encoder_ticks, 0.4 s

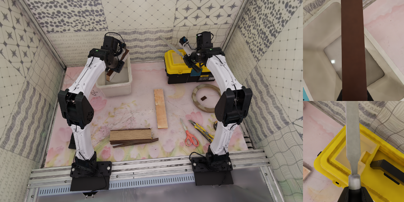R joints 8 111 108 -44 -10 -30, 521 -213 252, 65 25 -72, 56 -80 23, 18. L joints -17 117 117 -55 -9 17, 506 177 227, 57 -4 -82, -43 -86 -26, 22. Camera -158 9 920, 52 -2 -85, -4 -100 0
2135,3307,3280,1548,1936,1705,18,1849,3381,3377,1423,1949,2238,22

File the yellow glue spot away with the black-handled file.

2169,3470,3521,1421,1990,1733,0,1864,3448,3468,1404,1807,2157,0
